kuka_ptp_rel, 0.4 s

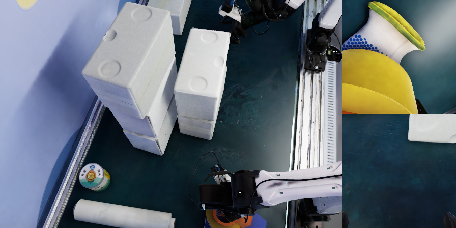R joints -3 87 25 27 -8 -3, 368 -300 64, 81 10 -58, 9 -99 -5, 96. L joints 15 86 52 -58 -1 60, 217 361 67, -5 0 -100, -72 -70 3, 36. Camera 304 477 896, 19 -40 -90, -96 -25 -10

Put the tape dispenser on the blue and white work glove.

L: PTP_REL {A1 0.00, A2 -0.35, A3 -0.23, A4 0.27, A5 0.07, A6 -0.10}
L: GRIP(19.8)
